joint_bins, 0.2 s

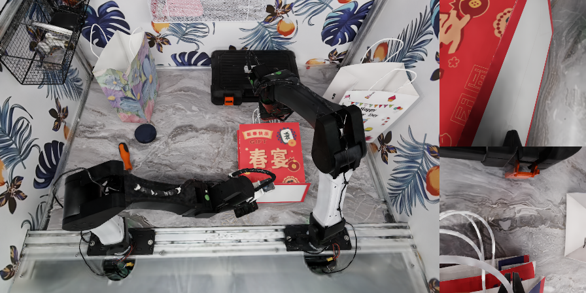R joints 23 113 94 -61 27 20, 409 -219 106, 29 -37 -88, -5 -93 37, 3. L joints -78 96 48 6 -10 3, 124 -113 72, 33 -67 -67, -94 -31 -16, 0. Camera -138 4 837, 50 -1 -87, -2 -100 0

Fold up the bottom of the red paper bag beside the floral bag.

128 131 125 133 128 128 0 136 136 126 139 134 134 0
